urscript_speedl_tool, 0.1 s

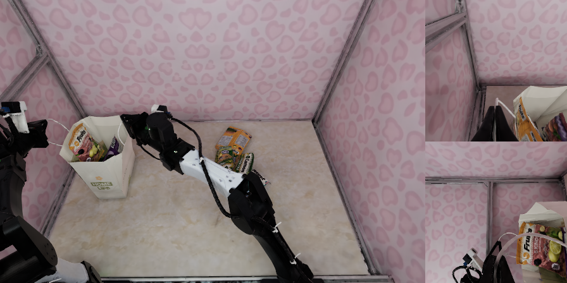R -294 543 557, -80 -3 60, -3 100 1, 7. L -553 543 537, 1 24 97, 100 -2 0, 4. Camera 880, -1 77 64, 100 1 0

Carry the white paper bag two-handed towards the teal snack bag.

speedl(in_tool([-0.030, -0.050, -0.104, -0.01, 0.09, 0.00]), a=5) # right
rq_move(243) # right
speedl(in_tool([0.076, 0.111, 0.012, -0.40, 0.01, 0.13]), a=5) # left
rq_move(251) # left
